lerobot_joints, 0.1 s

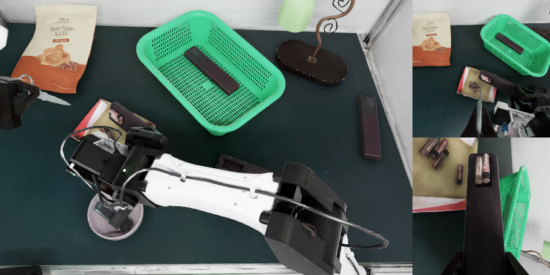R joints 67 125 100 -41 50 -19, 306 100 121, 80 -5 -60, 57 -23 79, 47. L joints 3 63 75 -56 21 6, 297 267 303, 69 -30 -66, -25 -95 17, 4. Camera -7 6 728, 47 -5 -88, -1 -100 5
{"right_j1.pos": 67.4, "right_j2.pos": 124.7, "right_j3.pos": 99.9, "right_j4.pos": -41.4, "right_j5.pos": 49.6, "right_j6.pos": -18.7, "right_grip.pos": 52, "left_j1.pos": 3.4, "left_j2.pos": 63.0, "left_j3.pos": 74.7, "left_j4.pos": -56.3, "left_j5.pos": 20.7, "left_j6.pos": 5.9, "left_grip.pos": 4}

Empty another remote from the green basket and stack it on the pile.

{"right_j1.pos": 69.3, "right_j2.pos": 131.7, "right_j3.pos": 108.4, "right_j4.pos": -52.5, "right_j5.pos": 62.3, "right_j6.pos": -21.7, "right_grip.pos": 0, "left_j1.pos": 3.2, "left_j2.pos": 62.7, "left_j3.pos": 74.6, "left_j4.pos": -56.2, "left_j5.pos": 20.4, "left_j6.pos": 6.1, "left_grip.pos": 0}
